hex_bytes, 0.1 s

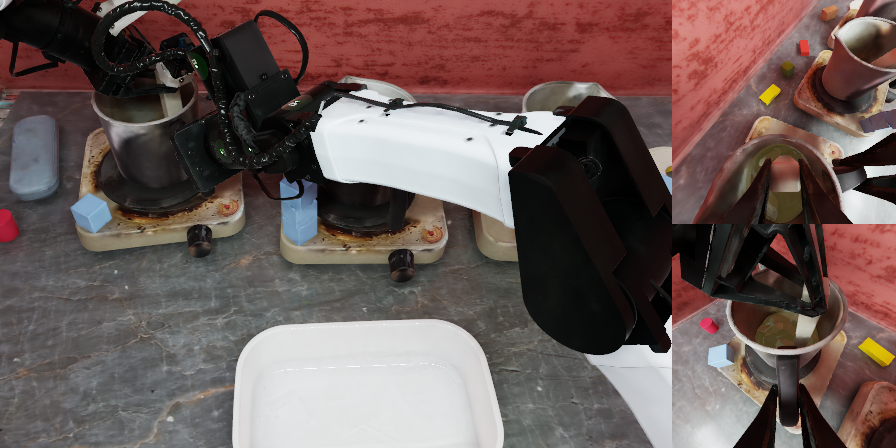R -151 468 536, -56 59 58, 72 0 69, 18. L -192 425 611, 61 70 38, 53 -1 -84, 23. Camera 599, 2 74 67, 100 -2 0

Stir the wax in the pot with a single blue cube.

800800800800800800FFF7C97C07CE7F67FB7F7FFF
